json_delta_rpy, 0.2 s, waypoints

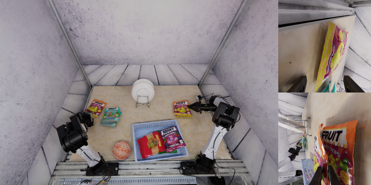R 435 -366 64, 33 84 -42, -7 -42 -90, 8. L 376 465 35, 83 -6 -55, 55 0 84, 60. Camera -125 68 900, 66 0 -75, -1 -100 -1

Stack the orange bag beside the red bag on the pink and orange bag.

{"right": {"position": {"x": -1.9, "y": 3.0, "z": -12.6}, "rotation": {"roll": 0.0, "pitch": 4.0, "yaw": -1.1}, "grip": 0.45}, "left": {"position": {"x": 23.6, "y": -2.6, "z": -3.1}, "rotation": {"roll": 1.1, "pitch": -2.1, "yaw": -0.4}, "grip": 0.70}}
